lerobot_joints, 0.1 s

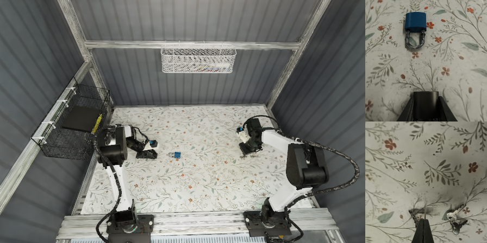R joints 3 97 59 -39 2 -16, 337 -288 51, 22 -1 -97, 32 -94 8, 1. L joints 8 125 78 -58 44 111, 344 234 14, -10 -70 -70, -99 13 0, 32. Camera -151 86 890, 65 -2 -76, -3 -100 1
{"right_j1.pos": 2.8, "right_j2.pos": 96.9, "right_j3.pos": 59.4, "right_j4.pos": -39.2, "right_j5.pos": 1.7, "right_j6.pos": -16.2, "right_grip.pos": 1, "left_j1.pos": 7.7, "left_j2.pos": 124.6, "left_j3.pos": 77.7, "left_j4.pos": -57.6, "left_j5.pos": 43.5, "left_j6.pos": 110.9, "left_grip.pos": 34}

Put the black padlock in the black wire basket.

{"right_j1.pos": 2.7, "right_j2.pos": 97.2, "right_j3.pos": 58.4, "right_j4.pos": -39.8, "right_j5.pos": 1.5, "right_j6.pos": -16.7, "right_grip.pos": 0, "left_j1.pos": 7.7, "left_j2.pos": 125.0, "left_j3.pos": 77.8, "left_j4.pos": -57.9, "left_j5.pos": 43.0, "left_j6.pos": 110.8, "left_grip.pos": 31}
